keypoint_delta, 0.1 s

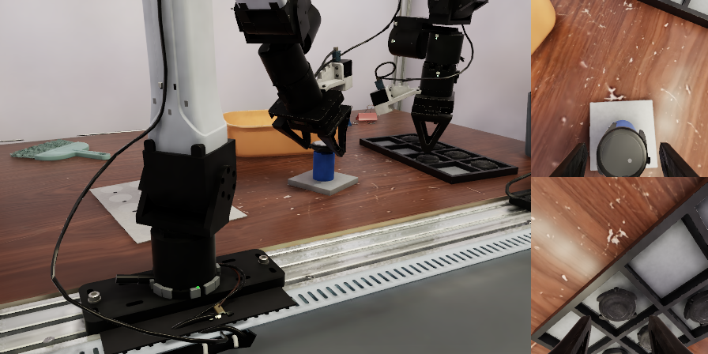R 300 223 874, -3 100 4, 36 -2 93, 50. L 91 196 758, 38 83 40, 73 -1 -68, 63. Camera 266, 0 32 95, 100 0 0

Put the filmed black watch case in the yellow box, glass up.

R500500500502499504498500495 L500500500503500497497500503
